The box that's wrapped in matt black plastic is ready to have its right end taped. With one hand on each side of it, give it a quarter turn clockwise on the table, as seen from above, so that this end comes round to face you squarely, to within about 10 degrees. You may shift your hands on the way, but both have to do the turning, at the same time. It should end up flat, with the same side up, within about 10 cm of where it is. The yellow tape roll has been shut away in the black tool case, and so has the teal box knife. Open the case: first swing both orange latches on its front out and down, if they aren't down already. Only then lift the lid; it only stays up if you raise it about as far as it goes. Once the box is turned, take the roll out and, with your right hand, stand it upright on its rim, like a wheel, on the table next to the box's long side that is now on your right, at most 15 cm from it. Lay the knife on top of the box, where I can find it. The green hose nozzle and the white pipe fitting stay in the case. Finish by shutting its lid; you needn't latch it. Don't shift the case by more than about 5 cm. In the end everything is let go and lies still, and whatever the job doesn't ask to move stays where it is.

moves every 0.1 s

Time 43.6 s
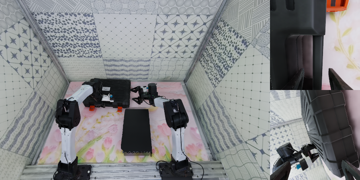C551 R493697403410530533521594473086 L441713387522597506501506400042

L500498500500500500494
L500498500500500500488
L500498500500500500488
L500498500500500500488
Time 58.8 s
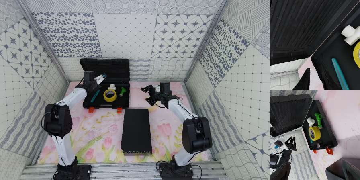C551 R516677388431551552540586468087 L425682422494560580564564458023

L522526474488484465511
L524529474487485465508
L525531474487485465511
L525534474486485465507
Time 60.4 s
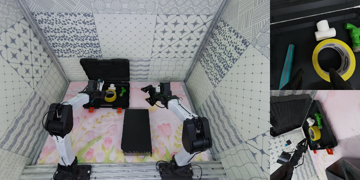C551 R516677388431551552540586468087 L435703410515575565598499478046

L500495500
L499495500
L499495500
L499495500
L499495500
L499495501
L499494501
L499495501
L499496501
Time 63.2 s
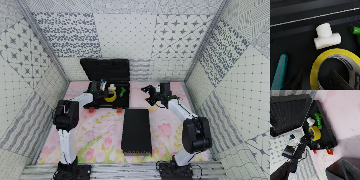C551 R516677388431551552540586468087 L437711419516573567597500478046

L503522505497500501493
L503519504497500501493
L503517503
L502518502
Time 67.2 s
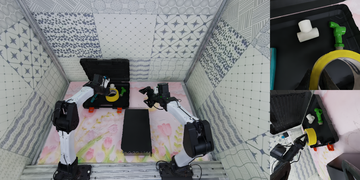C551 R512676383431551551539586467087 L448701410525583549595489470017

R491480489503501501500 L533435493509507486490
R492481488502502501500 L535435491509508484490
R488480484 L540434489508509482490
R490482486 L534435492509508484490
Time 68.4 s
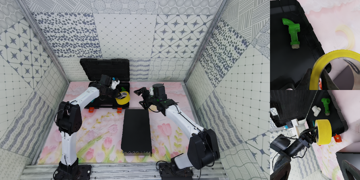C551 R503667375430549552538587469087 L472695399554578533582462456017

R501491496 L525442494509506486490
R501491496 L524442495509506487490
R500490496 L521443497509505487490
R500491496 L519443498510504488490
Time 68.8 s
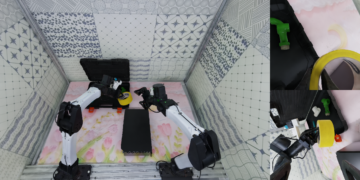C551 R504666374431549553538587469087 L476694397559576529578457454016

R500494498 L518446498509504488490
L518447499510504489490
L518447499510504489490
L516447500510504489490
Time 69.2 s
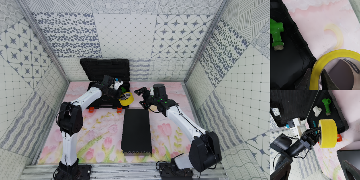C551 R504665374431549553538587469087 L479693395561574527576454453016

L513447502510503490490
L511448503511503490490
L509449504511502491490
L509451503510502491490
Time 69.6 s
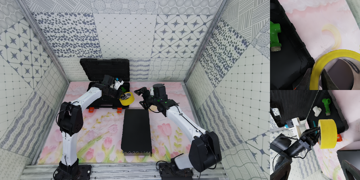C551 R504665374431549553538587469087 L480692395563573526575453453016

L509451503511502491490
L508453504511502492490
L506458503510501494490
L504468503507501496490
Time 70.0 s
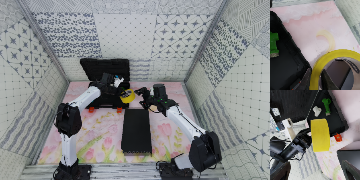C551 R504665374431549553538587469087 L482682396567567530571452448016

L501484502504500498490
hold
L498511499
L498513498497500502490
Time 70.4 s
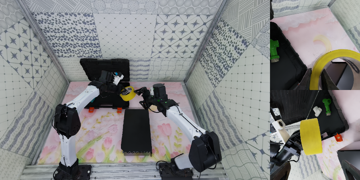C551 R504665374431549553538587469087 L483677396569564533570453446016

L498512498497500502490
L498512498497500502490
L498512498497500502490
L498512499497499502490
L498510499
L498508500
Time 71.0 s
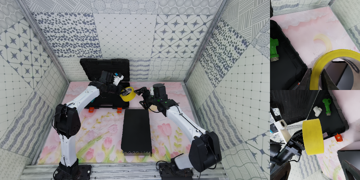C551 R504665374431549553538587469087 L483679396569565532570453446016

L499507500
L499506501
L499505501
L499505501
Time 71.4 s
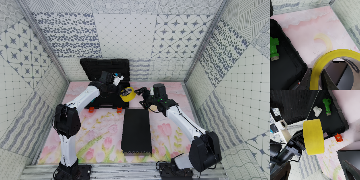C551 R504665374431549553538587469087 L482679396568566532570453447016

L500504501
L500504501
L500503501
hold
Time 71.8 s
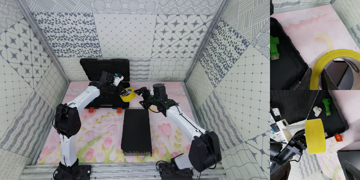C551 R504665374431549553538587469087 L482680396568566532571453447016

hold
hold
L500498500
R493505506503499500500 L500498500
R487511512505497498500
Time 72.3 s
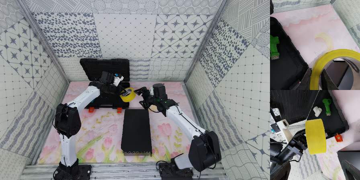C551 R503666375431549553538587470087 L482681396568567532571453448016

R482515516507496497500 L500498500
R481514515508496497500 L500498500
R484506512509496498500
R487500511508497499493
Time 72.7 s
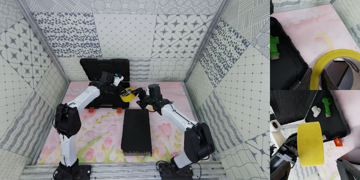C551 R498672379430549552541587473085 L482681396568567532571453448016

R489498509507498499493
R489499508505499499500
R491499505504499499500
R491500505504499500495
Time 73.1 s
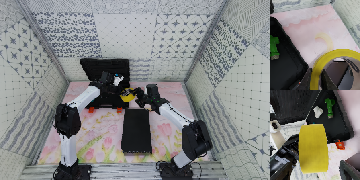C551 R496672381430548553542588476079 L482681396568567532571453448016

R492501505503499500495
R491502506503499500500
R491501505
R493499503502499500493
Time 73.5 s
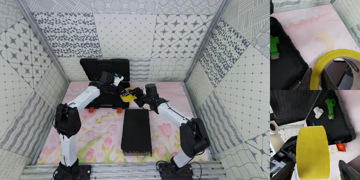C551 R494674382430548553542588477075 L482681396568567531571453448016

R495497501502499500493
R496497500 L500498500
R496498500 L500498501
R497499499 L500498501
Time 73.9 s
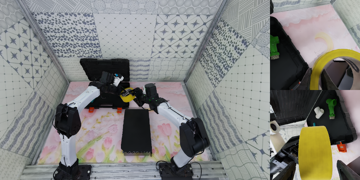C551 R494673383430547553542588477070 L482681396568567531571453448016

R497499500 L500498501
R498499500501500500460 L501498501
R499500500501500499460 L501498500
R500500500501500500480 L500498500
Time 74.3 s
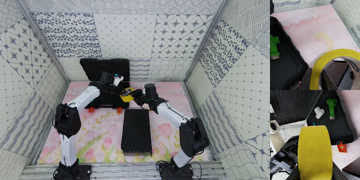C551 R493673383430547554543588478041 L482681396568567532571453448016

R499499500501499500489
R499499500501499500490
R499499500501499500490
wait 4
L501499500500501499530
L501499500500501499530
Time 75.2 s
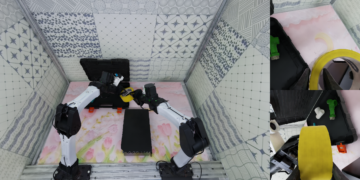C551 R493674383430548554543588479041 L482680396568566532571453447034

L501499499500500500522
R500497499 L499501499
R500496499
R500496499
R500496499 L491491498
R500496499 L483480497
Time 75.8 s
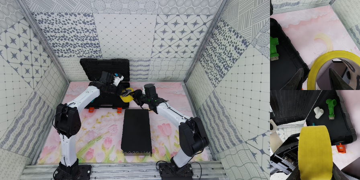C551 R493674383430548554544587479041 L483680396569566532570452447045

R500496499 L476470496
R500496499 L473460497
R500496499 L466460498502500501500
R500496500 L463467497500500503500
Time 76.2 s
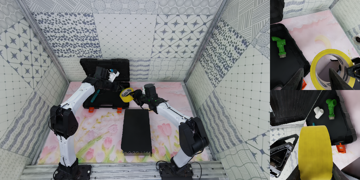C551 R493674383430548554544587479041 L475669397568565534571453448045

R522491495498497493490 L453492503498498510500
R543485490496494485490 L445513509497496516500
R559479484494490478490 L439531514496494520500
R570478481493489474490 L435544518494492523500
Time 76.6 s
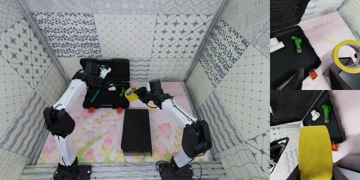C551 R504667383435556552554582480041 L459664400559570540579462451045

R566490469490486471490 L435554521493492524500
R561505458485484470490 L435559522492492525500
R557516449481483469490 L437562521492492524500
R555519446481483469490 L438561520493493523500
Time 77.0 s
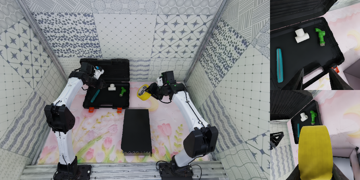C551 R523660378447572544575564485041 L440676407540582542589477461045

R551523443481484468490 L439561519494493521500
R550527441480486468490 L439561520495494520500
R548529437481486468490 L442562520496494519500
R547525435482487468490 L445565520496495518500
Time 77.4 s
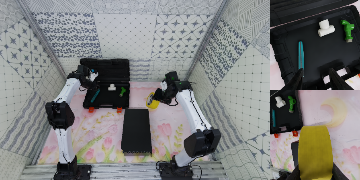C551 R535665366465589530592539491041 L423689412523588542594491468045

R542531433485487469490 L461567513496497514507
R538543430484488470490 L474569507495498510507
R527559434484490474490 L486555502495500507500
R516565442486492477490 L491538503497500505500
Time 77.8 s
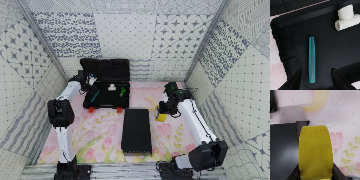C551 R543677347486597519599514499041 L416702414515590541596497471051

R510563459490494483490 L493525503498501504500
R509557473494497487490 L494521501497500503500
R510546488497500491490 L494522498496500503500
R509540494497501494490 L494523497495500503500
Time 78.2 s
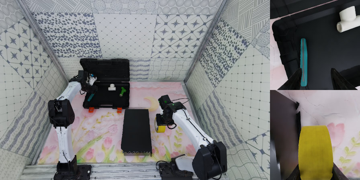C551 R544693339495599514600505505041 L416702415514589543596499471051

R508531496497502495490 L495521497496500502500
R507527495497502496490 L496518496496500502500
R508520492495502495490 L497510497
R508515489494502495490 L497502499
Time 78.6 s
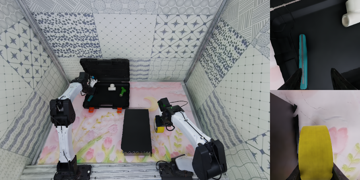C551 R544700341495598518600505505041 L415708414512591539596500470051

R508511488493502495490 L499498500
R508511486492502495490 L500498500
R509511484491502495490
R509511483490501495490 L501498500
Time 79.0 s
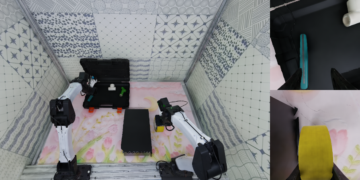C551 R544700342495598519600504504041 L415708414512591539596500471051

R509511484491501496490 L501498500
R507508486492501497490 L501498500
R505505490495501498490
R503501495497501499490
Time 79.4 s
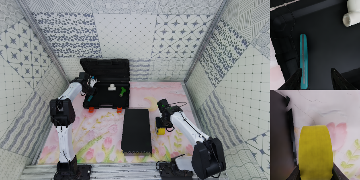C551 R545703338499599512600501503041 L415708414512591539596500471051

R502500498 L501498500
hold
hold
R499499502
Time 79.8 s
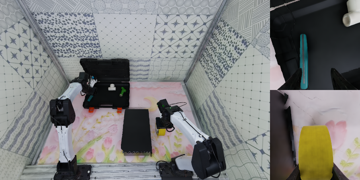C551 R546703337499599511600501503041 L415708414512591539596500471051

R499499502
R499499502
R499499502
R499499502 L500498501
R499499502 L500498501
R499499502 L500498501
R499499502
R499499502
R499499502
R499499502
R499499502
R499500502 L493502505500500499494
R500502502 L486504509500500500494
R500502501501500500504 L480508513500499500490
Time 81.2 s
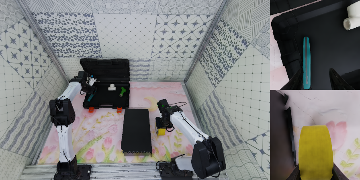C551 R545703338499599511600501503040 L412706417512590541596501471045

R500502500 L477516511498500500493
R500502499500499500540 L485519504496501499500
R501502498500500500540 L494516499496502499500
R501502497499500500523 L501511496497502499500
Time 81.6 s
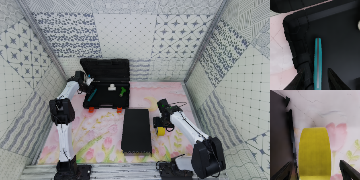C551 R545703339499599513600501503079 L406709419511591541596501473040

R500502497 L503507497
R500502496 L503507498
R501502496 L503507498
R501488496 L502507498
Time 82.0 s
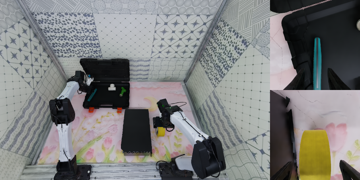C551 R545703339499599513600501503079 L407709419511591541596500473040

R501475497 L501507498
R500475498 L501507498
R500470499 L501507498
R501472496 L500506498
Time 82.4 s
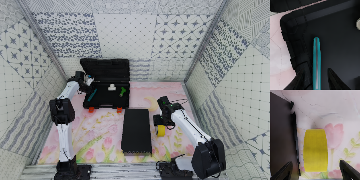C551 R545697339498599513600501503079 L407709419512591540596500472040

R501471495 L500505498
R501478495 L500502499
R501481494
R501483494
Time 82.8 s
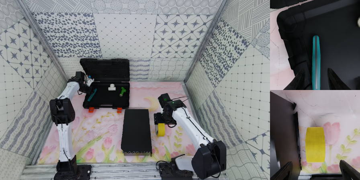C551 R545690339499599512600501503079 L407711419512591539596499472040

R501482497
R501483498
R501486497
R501486497
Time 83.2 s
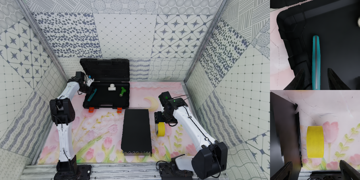C551 R545686339498599512600501503079 L407711418512591539596499472040

R500486498
R500487498
R500491498
R501494498
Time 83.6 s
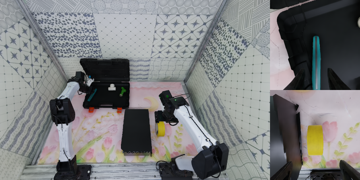C551 R545684339498599512600501503079 L407711419512591539596499472040

R500496499
R500496500
R500496500
R500496501
R500496500
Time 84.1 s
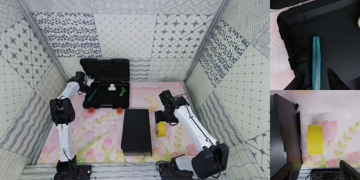C551 R545683338498599512600501503079 L407711419512591539596499472040

R500498500
hold
hold
hold
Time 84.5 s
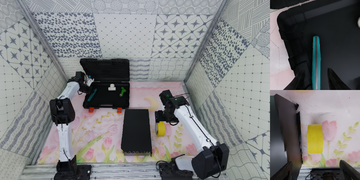C551 R545682338499599512600501503079 L407711419512591539596499472040

hold
L500508499
L500515499
L500517498
L500513502
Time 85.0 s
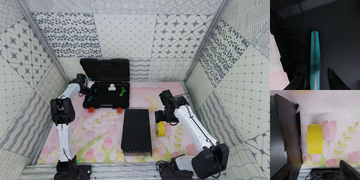C551 R545682338499599512600501503079 L407716417512592537596499472040

L500508505
L500507505
L499506503
L499508502
